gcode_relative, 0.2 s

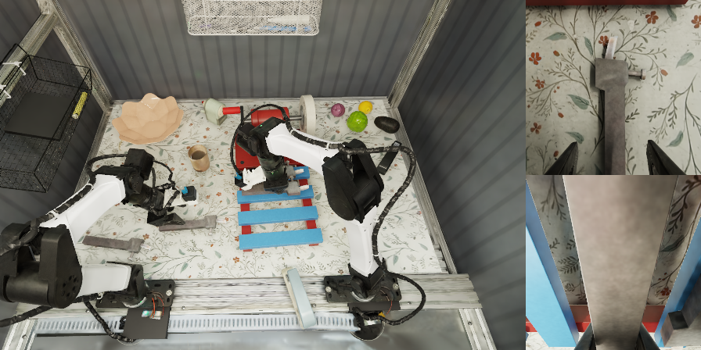R 282 -91 86, 1 -19 -98, 100 6 0, 24. L 202 194 86, 5 -49 -87, -100 -6 -2, 54. Camera -177 -38 863, 54 -1 -84, -2 -100 -1

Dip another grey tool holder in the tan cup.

T1 G91 G1 X0.0 Y0.0 Z0.0 A0.0 B0.0 C0.0 S0.0
T2 G91 G1 X-0.1 Y-0.3 Z0.0 A0.1 B0.1 C0.0 S54.4
